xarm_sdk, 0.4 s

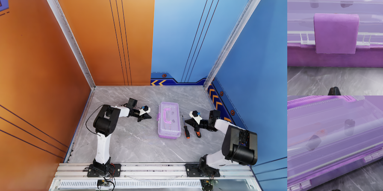R 292 -255 99, 42 79 -44, 87 -48 -4, 0. L 346 11 66, -11 -93 -36, -99 12 1, 0. Camera -126 57 880, 65 0 -76, 0 -100 0
right.set_servo_cartesian([292.0, -255.5, 99.2, -175.3, -63.5, 56.8])
right.set_gripper_position(0)
left.set_servo_cartesian([346.3, 11.0, 65.5, 177.8, -68.7, -94.5])
left.set_gripper_position(0)

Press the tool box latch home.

right.set_servo_cartesian([298.3, -259.1, 107.1, -180.0, -63.7, 61.1])
right.set_gripper_position(5)
left.set_servo_cartesian([340.9, 12.0, 75.9, 179.3, -69.1, -96.1])
left.set_gripper_position(3)
